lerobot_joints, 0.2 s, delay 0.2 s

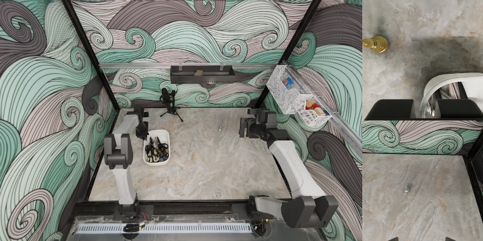R joints 0 72 71 -40 0 0, 339 -303 218, 75 0 -66, 1 -100 1, 73. L joints 0 118 96 -54 3 -4, 408 293 55, 23 -6 -97, 6 -100 7, 3. Camera -124 62 878, 65 -1 -76, -1 -100 0
{"right_j1.pos": 0.5, "right_j2.pos": 71.9, "right_j3.pos": 70.7, "right_j4.pos": -40.0, "right_j5.pos": 0.3, "right_j6.pos": -0.2, "right_grip.pos": 99, "left_j1.pos": 0.4, "left_j2.pos": 118.3, "left_j3.pos": 95.6, "left_j4.pos": -53.9, "left_j5.pos": 3.2, "left_j6.pos": -3.8, "left_grip.pos": 4}

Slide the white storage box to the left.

{"right_j1.pos": 0.5, "right_j2.pos": 71.9, "right_j3.pos": 70.7, "right_j4.pos": -40.0, "right_j5.pos": 0.3, "right_j6.pos": -0.2, "right_grip.pos": 99, "left_j1.pos": 8.8, "left_j2.pos": 117.8, "left_j3.pos": 95.9, "left_j4.pos": -54.0, "left_j5.pos": 2.1, "left_j6.pos": 8.5, "left_grip.pos": 0}
